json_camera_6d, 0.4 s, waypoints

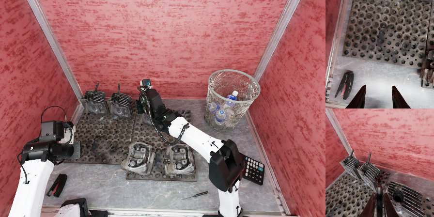R -98 -51 819, -42 -43 80, 91 -21 36, 8. L -371 182 747, -6 23 97, 99 -9 8, 36. Camera 882, 0 -67 -74
{"right": {"position": [-0.098, -0.051, 0.819], "rotation": [-0.016, -0.877, -0.480, 0.908, -0.214, 0.361], "gripper": 0.008}, "left": {"position": [-0.371, 0.182, 0.747], "rotation": [-0.111, -0.969, 0.221, 0.992, -0.095, 0.081], "gripper": 0.036}}

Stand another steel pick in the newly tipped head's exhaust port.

{"right": {"position": [-0.081, -0.121, 0.899], "rotation": [0.140, -0.645, -0.751, 0.919, -0.198, 0.341], "gripper": 0.000}, "left": {"position": [-0.371, 0.182, 0.747], "rotation": [-0.110, -0.969, 0.222, 0.992, -0.095, 0.081], "gripper": 0.036}}
